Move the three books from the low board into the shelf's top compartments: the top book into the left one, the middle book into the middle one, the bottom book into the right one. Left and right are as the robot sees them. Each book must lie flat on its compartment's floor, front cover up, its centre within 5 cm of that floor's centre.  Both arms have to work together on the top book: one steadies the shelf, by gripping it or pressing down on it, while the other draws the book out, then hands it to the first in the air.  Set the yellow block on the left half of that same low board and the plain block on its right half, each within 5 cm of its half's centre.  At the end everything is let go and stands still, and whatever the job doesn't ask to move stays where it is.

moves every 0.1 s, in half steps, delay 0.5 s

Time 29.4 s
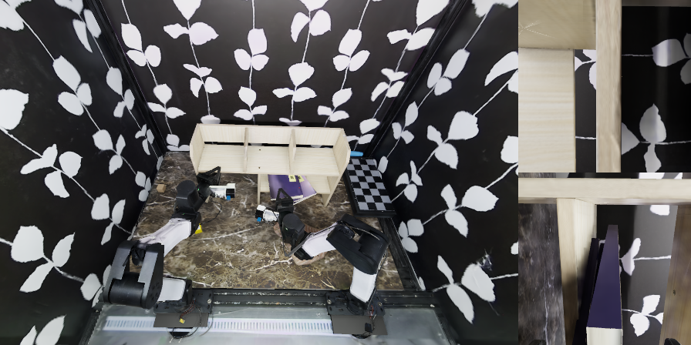C551 R526686370488506599499400505071 L464661383541503591499600497012

R495496496
R495496496 L500496500
R495496496
R495496496
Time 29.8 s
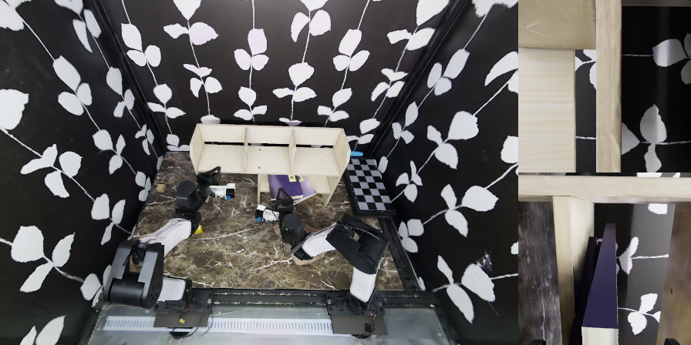C551 R526685370489505599498400504071 L464661383541503591499600497012

R495496496 L500496500
R495496496
R495498496 L500496500
R497498497
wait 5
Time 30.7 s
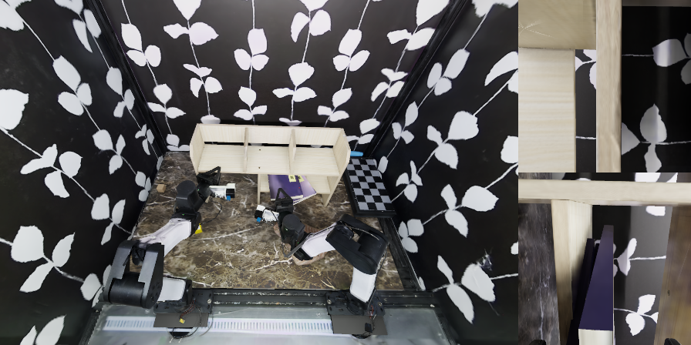C551 R525685369488504599498400504071 L464661383541503591499600497012

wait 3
R491502502498506499500
R482506503496510499500
R476510504497512497500
R482520503493514494500
R493528504491514493500
R499524504491512493500
R499518502493510496476
R498514501495508496476
